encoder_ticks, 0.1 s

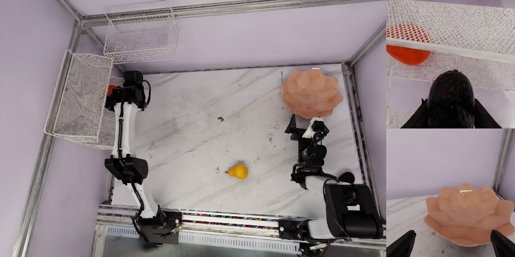R joints 2 103 27 71 8 5, 435 -309 123, 99 -11 -10, -11 -99 -6, 93. L joints 4 131 134 -73 -60 106, 471 492 236, 7 88 -47, -100 4 -8, 47. Camera 146 -1 977, 27 17 -95, 5 -99 -16
2067,3220,2350,2853,2140,2104,93,2099,3535,3567,1212,1360,3256,47

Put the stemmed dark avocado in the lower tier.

2067,3220,2350,2853,2140,2104,93,2149,3616,3662,1195,1479,3319,2
